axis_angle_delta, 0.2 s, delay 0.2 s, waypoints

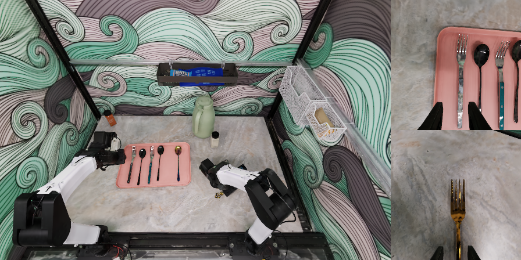R 251 -247 33, 28 -51 -81, -88 -47 0, 32. L 352 294 115, 51 -5 -86, 9 -99 10, 32. Camera -116 -58 877, 65 -1 -76, -1 -100 1

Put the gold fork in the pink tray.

right position: 0.0 -0.6 -1.2; rotation: -0.72 0.30 0.63 1.2; gripper: 3.3
left position: -4.0 4.5 0.5; rotation: -0.74 0.44 -0.52 9.5; gripper: 3.3
